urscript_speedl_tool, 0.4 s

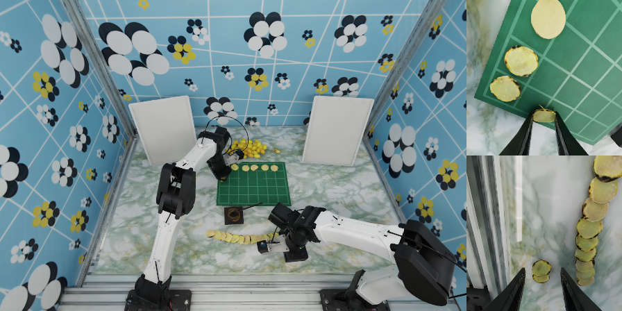R 174 847 257, -8 100 -2, -12 1 99, 51. L -54 863 575, 15 99 3, 51 -5 -86, 31. Camera 882, -1 78 62, 100 1 0

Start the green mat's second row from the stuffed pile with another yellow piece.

speedl(in_tool([-0.017, -0.010, 0.040, -0.02, -0.13, 0.02]), a=5) # right
rq_move(113) # right
speedl(in_tool([-0.001, 0.001, -0.001, 0.02, 0.01, 0.00]), a=5) # left
rq_move(199) # left
